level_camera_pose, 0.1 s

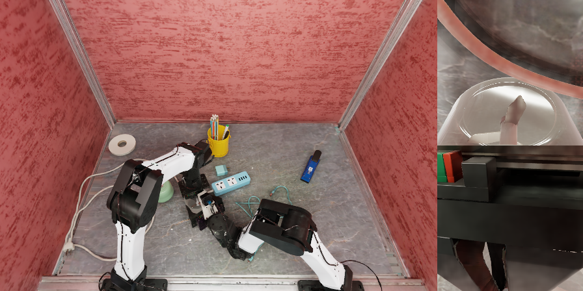R -63 837 415, -55 19 81, 83 0 56, 90. L -74 837 431, 6 99 -12, 93 -1 37, 8. Camera 885, 1 77 64, 100 -1 0
R484709354445519581583500556090 L482709358506599488593499537008

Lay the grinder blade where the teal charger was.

R484709354445519581583500556082 L482705358506599489593498537002
